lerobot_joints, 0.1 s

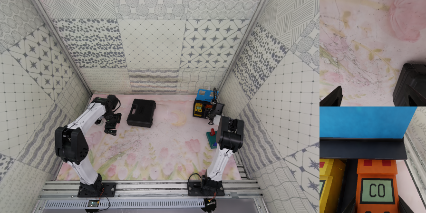R joints -16 118 69 7 -3 -3, 511 -446 40, 73 -16 -67, -21 -98 1, 52. L joints -11 104 89 -75 2 -96, 326 235 122, -3 -6 -100, 100 -8 -2, 92. Camera -106 -40 878, 63 -1 -78, -1 -100 1
{"right_j1.pos": -16.0, "right_j2.pos": 117.6, "right_j3.pos": 69.3, "right_j4.pos": 7.1, "right_j5.pos": -3.0, "right_j6.pos": -3.4, "right_grip.pos": 56, "left_j1.pos": -10.9, "left_j2.pos": 103.8, "left_j3.pos": 89.0, "left_j4.pos": -75.4, "left_j5.pos": 2.4, "left_j6.pos": -96.4, "left_grip.pos": 99}

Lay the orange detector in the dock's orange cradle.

{"right_j1.pos": -16.1, "right_j2.pos": 117.3, "right_j3.pos": 68.3, "right_j4.pos": 7.7, "right_j5.pos": -3.3, "right_j6.pos": -3.2, "right_grip.pos": 71, "left_j1.pos": -10.9, "left_j2.pos": 103.8, "left_j3.pos": 89.0, "left_j4.pos": -75.4, "left_j5.pos": 2.4, "left_j6.pos": -96.4, "left_grip.pos": 99}
